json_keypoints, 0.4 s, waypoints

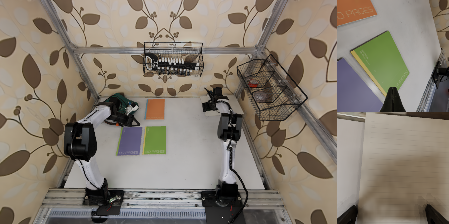R 613 -348 19, 50 0 -86, 12 -99 7, 93. L 376 156 135, 6 -76 -65, -45 -60 66, 0. Camera -142 -38 884, 64 1 -77, 1 -100 -1
{"right": {"points": [552.8, -348.6, 122.4, 606.4, -292.1, 15.0, 620.0, -404.1, 22.4]}, "left": {"points": [368.9, 247.2, 212.7, 371.5, 150.3, 141.3, 380.4, 162.4, 128.0]}}

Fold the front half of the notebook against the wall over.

{"right": {"points": [557.0, -359.1, 120.9, 616.4, -308.5, 13.9, 626.0, -419.5, 25.3]}}
